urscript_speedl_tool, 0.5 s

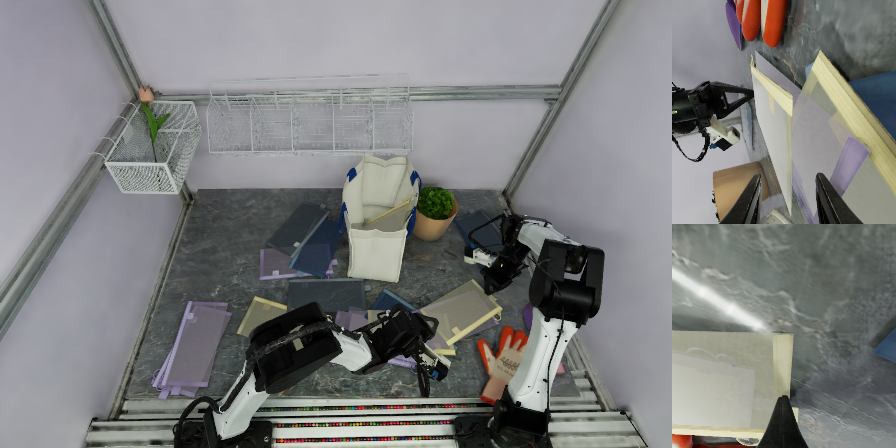R 443 885 470, -13 98 -18, 83 20 52, 0. L 245 853 349, 76 47 46, -41 88 -24, 39. Camera 900, 0 78 63, 100 0 0

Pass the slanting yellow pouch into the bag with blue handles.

speedl(in_tool([0.000, 0.000, 0.000, 0.00, 0.00, 0.00]), a=5) # right
rq_move(255) # right
speedl(in_tool([-0.001, -0.024, 0.043, 0.01, 0.00, 0.00]), a=5) # left
rq_move(148) # left
